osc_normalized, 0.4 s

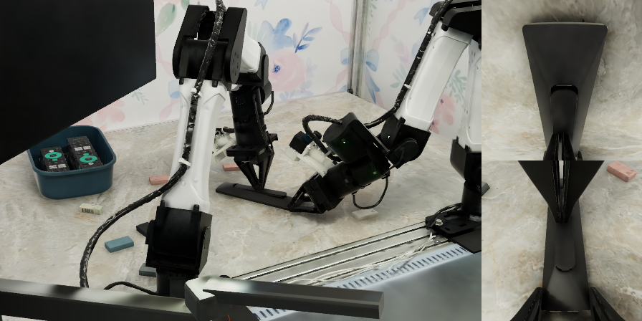R 194 -35 16, 66 43 -61, 55 -84 1, 43. L 265 16 34, -16 -10 -98, 55 -83 0, 0. Camera -829 658 639, 80 -44 -40, -48 -88 1

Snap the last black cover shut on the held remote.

[0.000, 0.000, 0.000, 0.000, 0.000, 0.000, 0.28, -0.019, 0.006, -0.070, 0.026, 0.043, 0.009, 1.00]
